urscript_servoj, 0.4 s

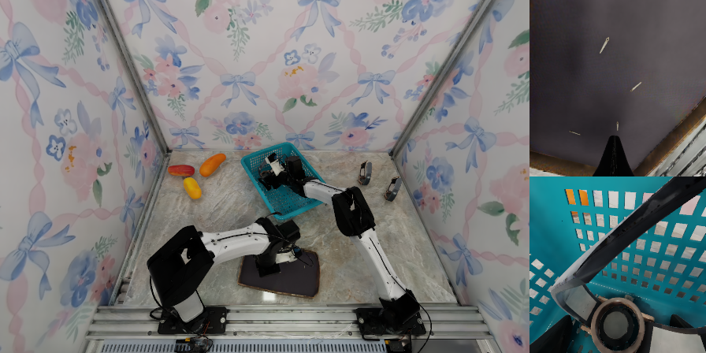R joints 28 155 119 6 -18 -7, 587 73 18, 57 66 -48, 74 -67 -6, 89. L joints -56 94 58 -55 0 21, 151 84 49, 0 0 -100, -97 -24 0, 0. Camera -125 106 871, 63 -2 -77, 0 -100 2
servoj([0.4958, 2.7034, 2.0700, 0.1041, -0.3183, -0.1249]) # right
rq_move(10) # right
servoj([-0.9707, 1.6320, 1.0079, -0.9554, -0.0071, 0.3598]) # left
rq_move(255) # left

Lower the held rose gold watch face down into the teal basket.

servoj([0.4619, 2.3861, 1.7856, 0.0409, -0.3400, -0.1443]) # right
rq_move(7) # right
